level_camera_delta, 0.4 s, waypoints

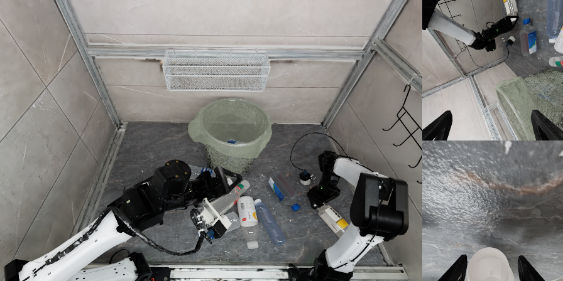R 458 843 380, 9 98 -16, 88 0 48, 57. L 51 522 289, 84 36 40, -44 89 12, 88. Camera 874, 1 76 65, 100 -1 0

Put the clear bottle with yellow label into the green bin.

R497498500500500500443 L500500500500500500501
